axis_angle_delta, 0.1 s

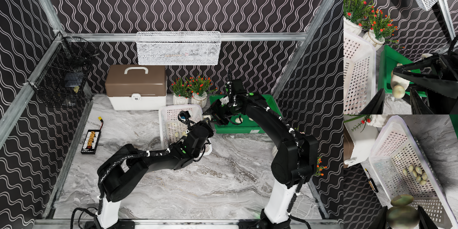R 426 -105 189, 28 57 -77, -41 -65 -64, 42. L 397 -86 193, 91 -36 -20, -10 -66 74, 38. Camera -124 56 884, 63 0 -78, 0 -100 0

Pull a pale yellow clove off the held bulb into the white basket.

right gripper: 3.5
left position: 0.5 -0.6 -0.1; rotation: 0.43 -0.02 -0.90 1.6; gripper: 3.8
